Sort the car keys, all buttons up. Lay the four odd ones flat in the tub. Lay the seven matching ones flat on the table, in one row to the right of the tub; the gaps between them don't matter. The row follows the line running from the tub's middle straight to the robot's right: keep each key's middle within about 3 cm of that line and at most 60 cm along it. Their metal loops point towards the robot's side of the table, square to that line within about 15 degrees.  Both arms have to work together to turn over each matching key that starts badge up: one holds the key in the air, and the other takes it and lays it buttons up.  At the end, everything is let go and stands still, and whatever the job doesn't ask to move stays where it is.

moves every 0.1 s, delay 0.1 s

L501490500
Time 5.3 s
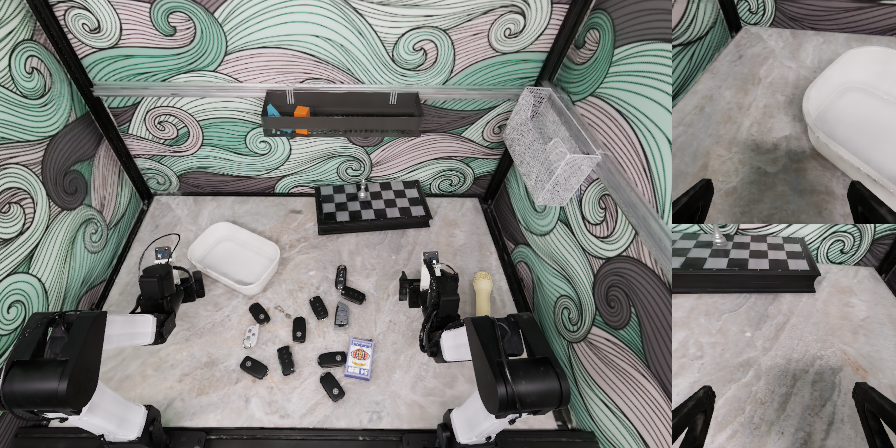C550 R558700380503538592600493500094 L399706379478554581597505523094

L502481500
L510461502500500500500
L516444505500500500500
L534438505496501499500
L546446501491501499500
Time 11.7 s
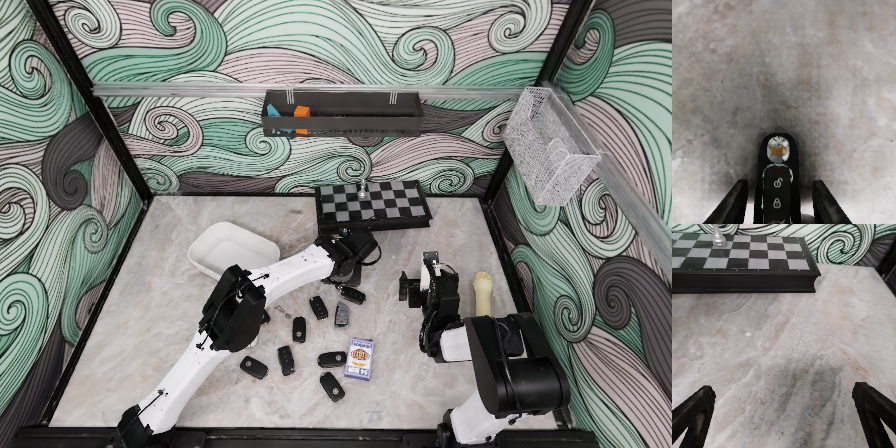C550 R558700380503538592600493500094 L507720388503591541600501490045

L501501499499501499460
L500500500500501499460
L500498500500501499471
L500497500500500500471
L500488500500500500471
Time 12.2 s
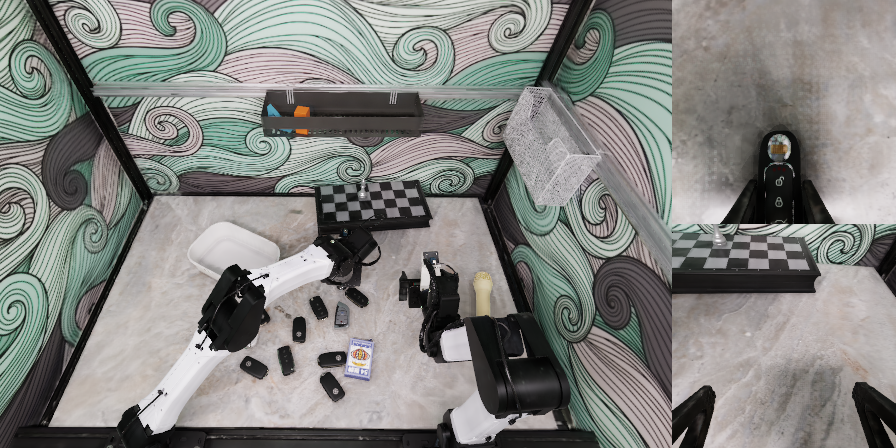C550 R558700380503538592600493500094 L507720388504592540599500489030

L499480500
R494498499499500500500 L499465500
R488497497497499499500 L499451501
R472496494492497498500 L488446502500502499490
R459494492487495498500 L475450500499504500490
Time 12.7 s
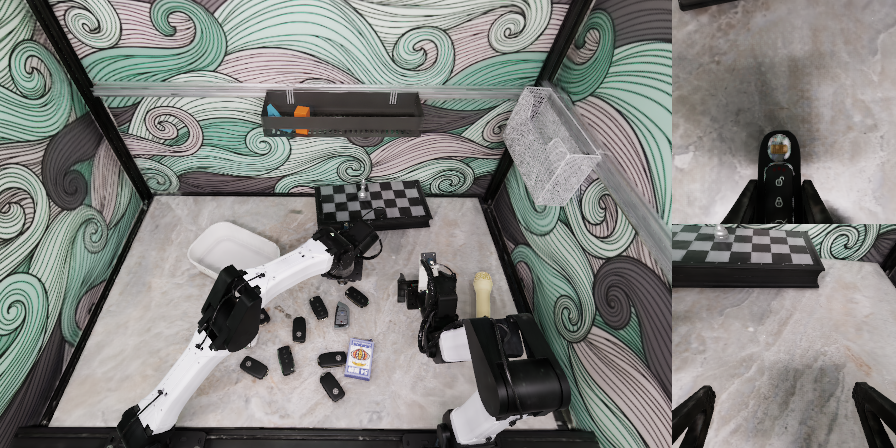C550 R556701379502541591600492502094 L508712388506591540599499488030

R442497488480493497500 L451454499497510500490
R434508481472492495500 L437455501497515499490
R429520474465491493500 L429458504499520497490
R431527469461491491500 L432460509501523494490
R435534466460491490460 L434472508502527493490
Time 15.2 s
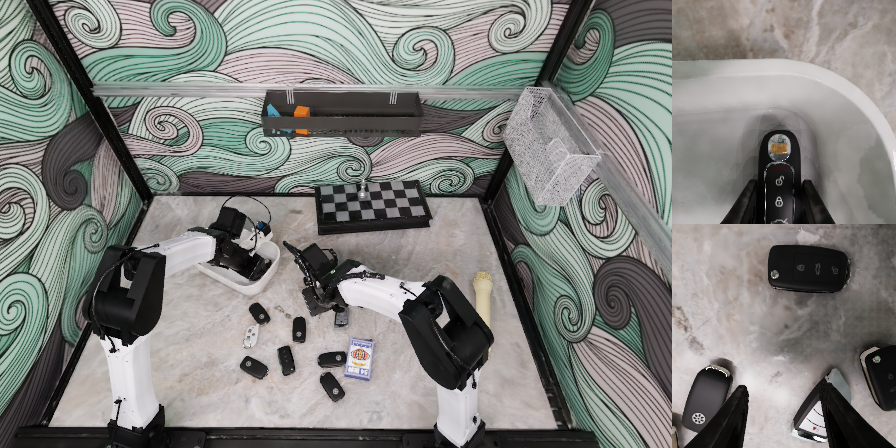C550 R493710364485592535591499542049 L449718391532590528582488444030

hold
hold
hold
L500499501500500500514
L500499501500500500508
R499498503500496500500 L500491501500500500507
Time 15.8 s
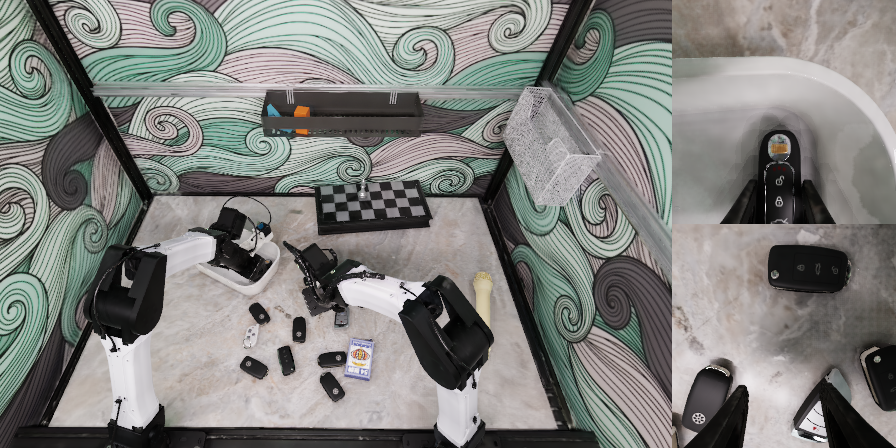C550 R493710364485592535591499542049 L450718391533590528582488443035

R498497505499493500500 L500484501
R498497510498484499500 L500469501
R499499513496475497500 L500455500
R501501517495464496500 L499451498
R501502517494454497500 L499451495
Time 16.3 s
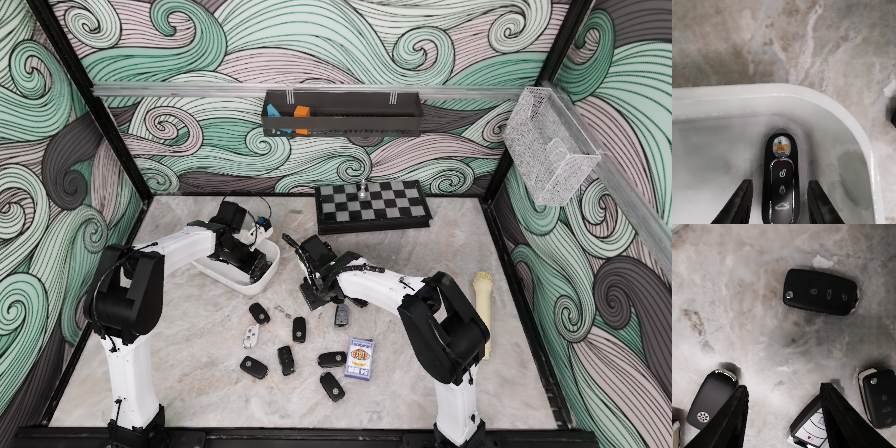C550 R490708368479592532584500555049 L450713393533590527582488443038

R499504515494447499500 L496454487501500500500
R498505512495443501500 L494458480502500500500
R497505508496441503500 L490456472504500499500
R497505505497439506500 L488456466506500498500
R497505504498440509500 L489465467505500499500
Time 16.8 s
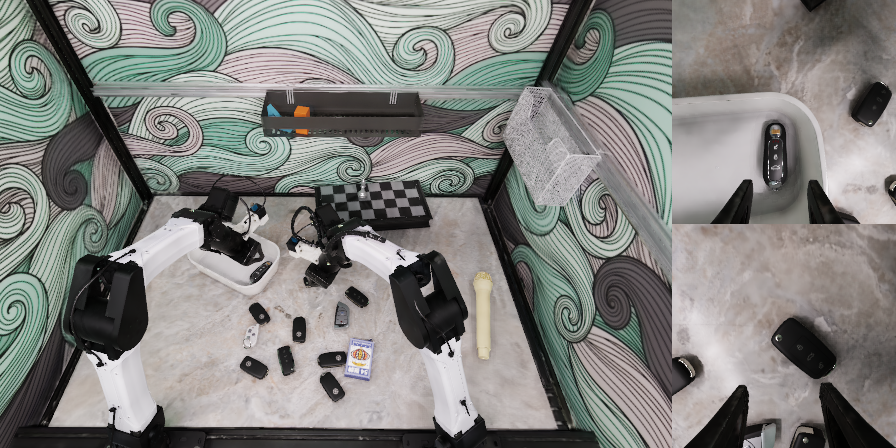C550 R489708381466593513540501592049 L449697389534589531581489443038

R498505502498441511500 L492473474504500499500
R500506497498449512500 L494485484
R502506492497456512500 L495494489
R504506486495468509500 L496497492
R503505485494477507500 L496497493
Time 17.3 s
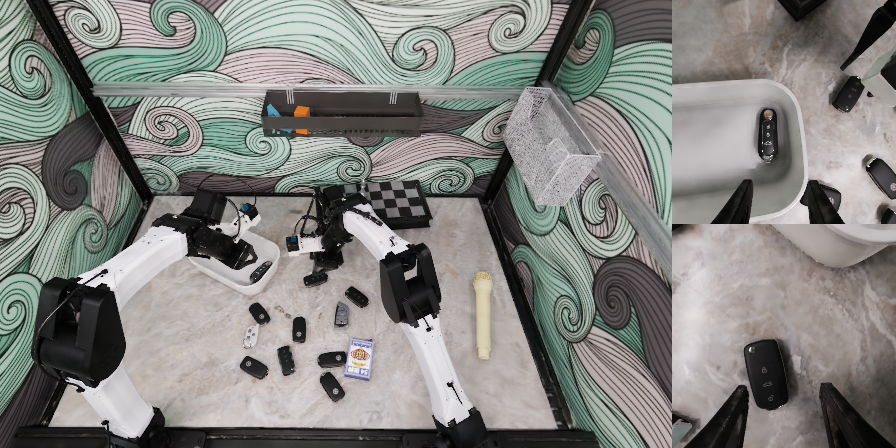C550 R486710391453588491477497597049 L448690383536586536581490442038

R505504483493486504500 L496496493
R505503484493492503500 L496496494
R505502486494496502500 L498495496
R505502489494498502500 L499497498
R505503490494498501500
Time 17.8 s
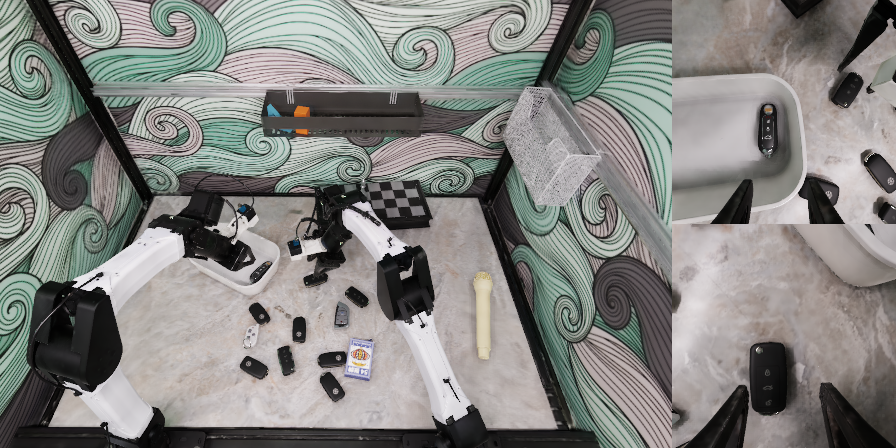C550 R486710389452586486466497594049 L447688381535587536581490443038

R505502490494499501500
R504502492495499501500
R503503495496500501500
R502503496
R501503497
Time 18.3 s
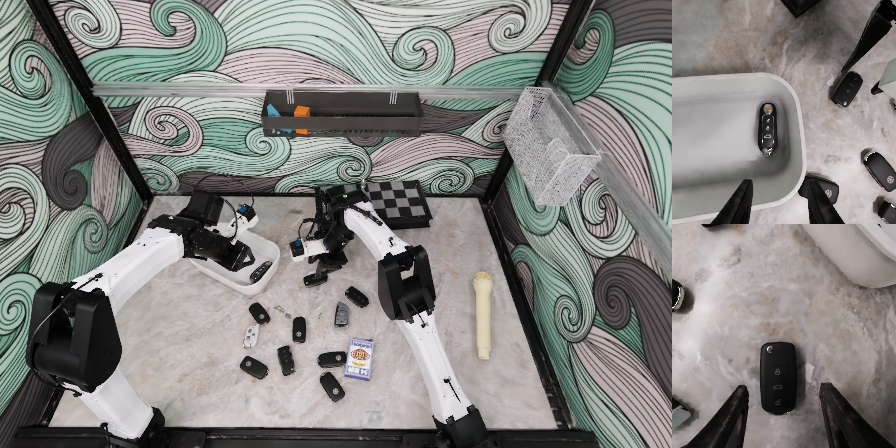C550 R487710387450585481465500594049 L447688381535587535581490442038

R500502499
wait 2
R499499502
R499499502
R499499502
R499499502
R500499501
hold
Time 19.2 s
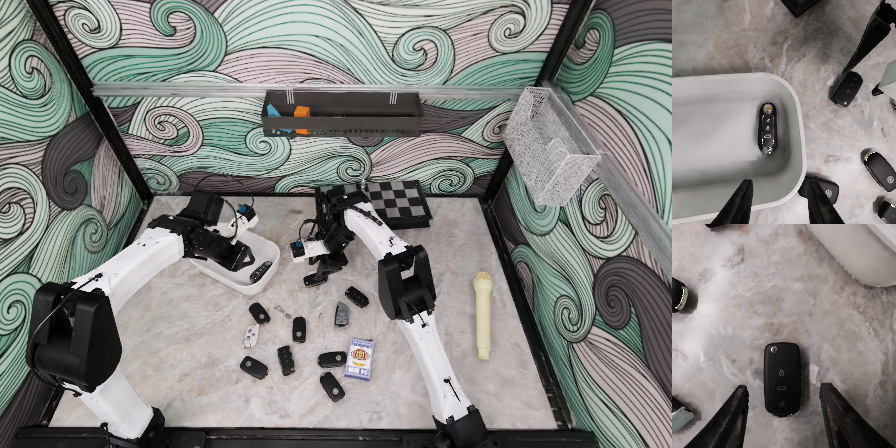C550 R487711387450585481465501594049 L447688381535587535581490442038

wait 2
R500509499 L501499497499499500500
R500518498 L501499493497497499500
R501525497 L501501485493490498500
R499524500 L501503477489484497500
R497515504503501501500 L502505467485475497500
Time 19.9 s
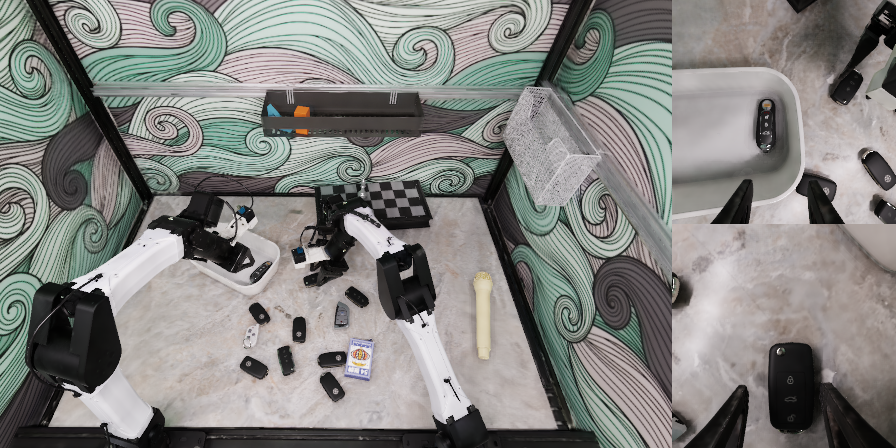C550 R488717385452585478466504594049 L446689379535588534583488446038

R497508505504501501500 L504506462482468497500
R498505503503501501500 L502510458479461497500
R498502502 L500512457477456498500
R499499502 L499515455477453499500
L498516455478451501500
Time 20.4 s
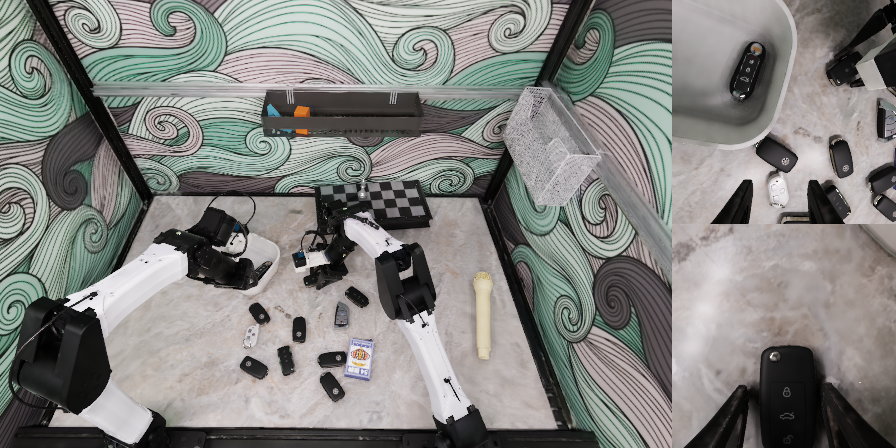C550 R487721386450584480466502594049 L450694363528593522596475488038

L497517455479449502511
L496516456480448503511
L496517456482448505506
L495518455483447507500
R502499500501501498460 L495519455485448508500
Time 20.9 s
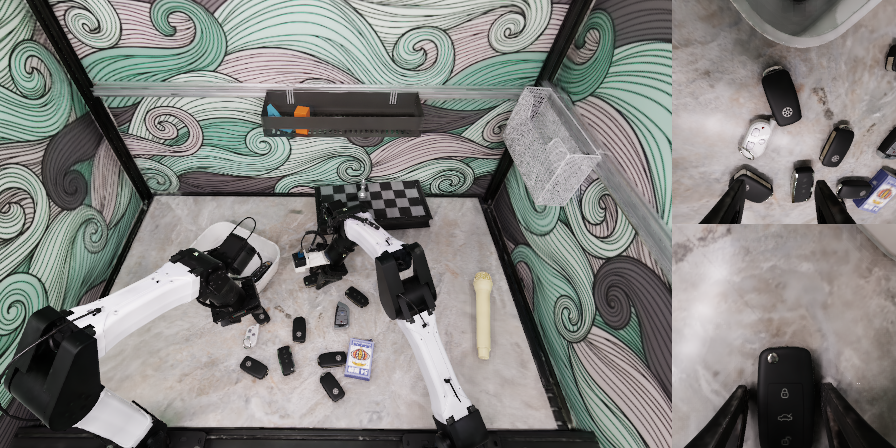C550 R487721386449584480466501594049 L452700347518598511589479541048

R502499500501500498460 L494519456486448509500
R502497499500500498468 L493518461489452510500
R502496499500500498468 L493517466491457510500
R502487499500500498468 L492515475494467509500
R502479499 L491514481496475508500
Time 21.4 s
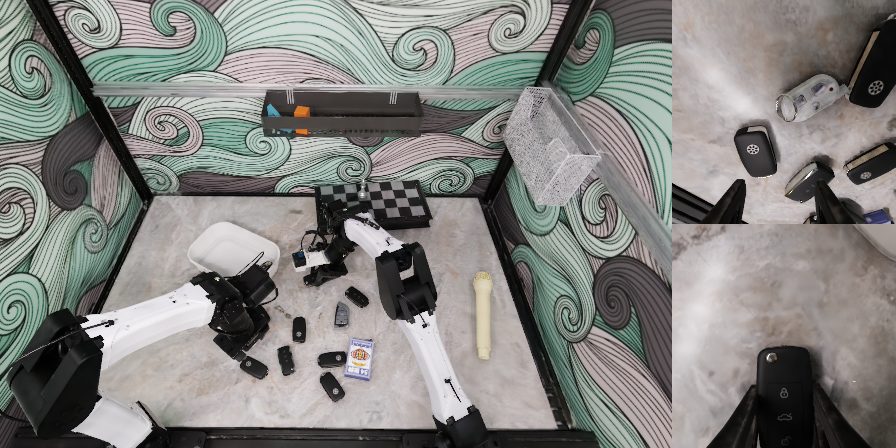C550 R487721386450585482467500594033 L454708330507600500555496583048

R501474500500501498490 L491509489498484507500
R498470503500503500490 L492505495499490506500
R495474505500510498490 L493502499500494505500
R494478506500517495490 L493502499500496505500
R492480509500529491490 L493502499500497505500
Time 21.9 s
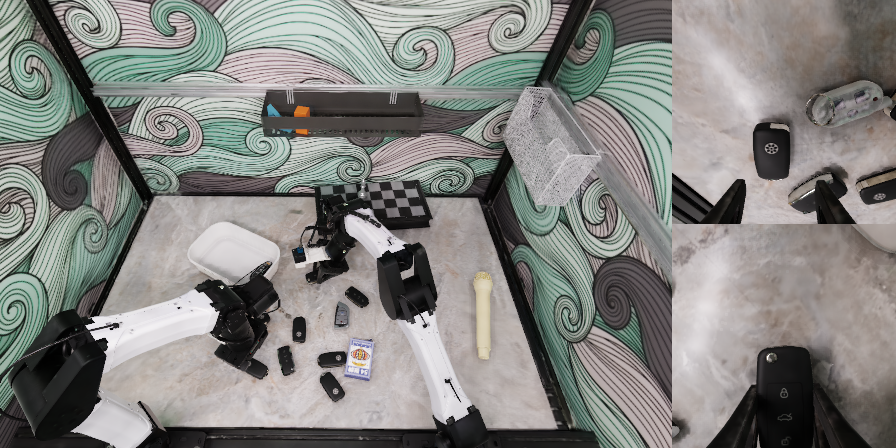C550 R489718386454587482473505596033 L454710328505600499546499589048

R489481512501539489490 L493502499500497505500
R487482516503547490490 L494502498500498504500
R487484521505553491490 L495502497499499504500
R488486525507556493490 L496502497499500503500
R488486529509558495490 L496502497
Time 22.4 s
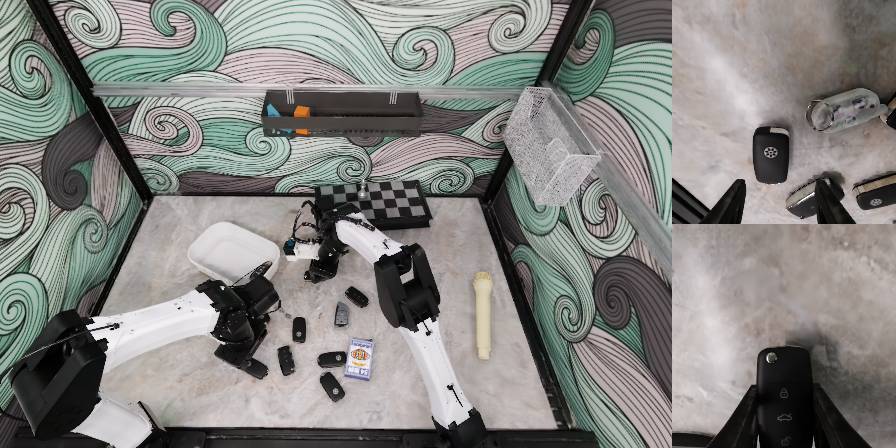C550 R488716386468595499522509597033 L453710328502600500543499590048

R489486529512559498490 L498501498
R489485529514560501490
R489483529517560504490
R488481531519560507490
R489481530521557510490
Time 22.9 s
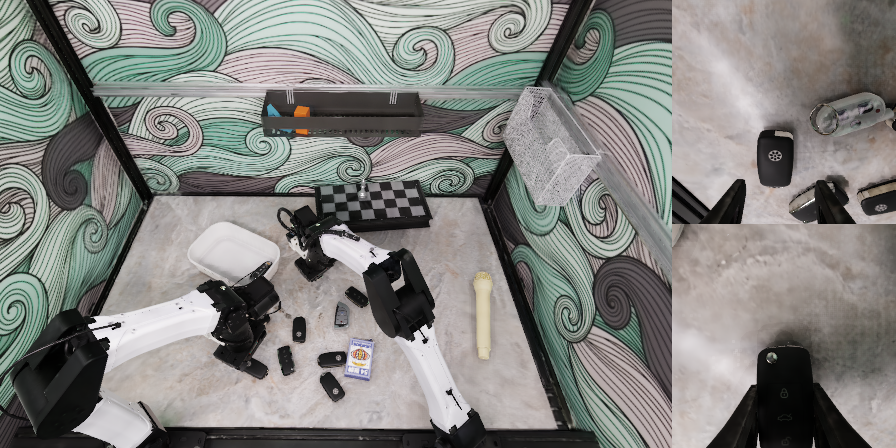C550 R486718390488596524579495561033 L452710328501600500543500590048

R490481529522553512490
R492485526520544511490
R493486525519536511490
R494495521515524508490
R494504518511515506490
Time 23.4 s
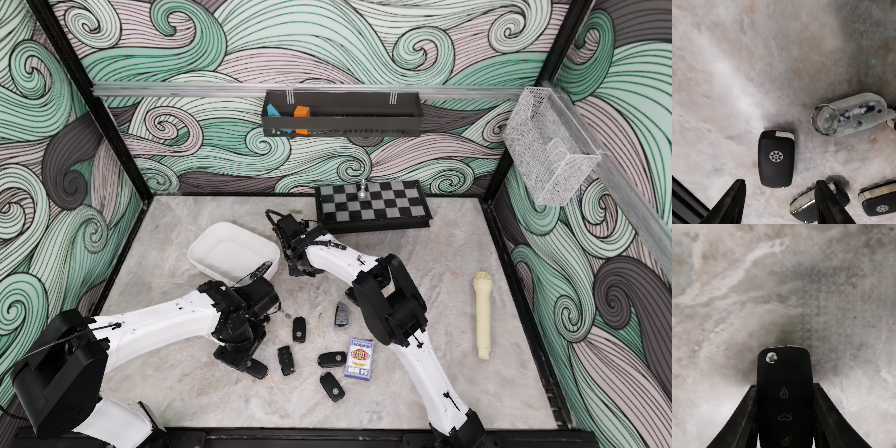C550 R484716395501590544599494509033 L452711328500600499543500590048

R495511514508508504490
R494516511506504503490
R494514509505502501490
R493509509505501501490
R493504510505500501490
